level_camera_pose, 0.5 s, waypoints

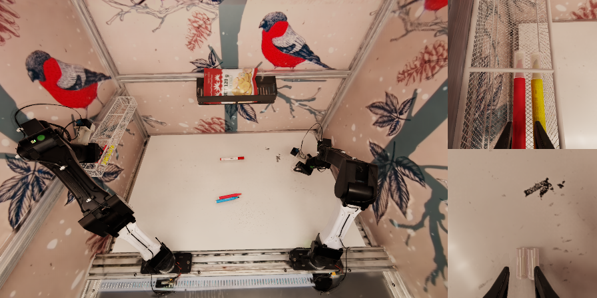R 391 841 555, -39 86 33, 58 -4 81, 28. L -482 534 424, -1 80 60, 100 0 2, 21. Camera 881, -1 77 64, 100 1 0
R598710389461586533558496581028 L380633356499580560600500502021

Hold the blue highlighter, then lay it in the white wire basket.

R597715387460587528558500582028 L387618348484566573597526498021
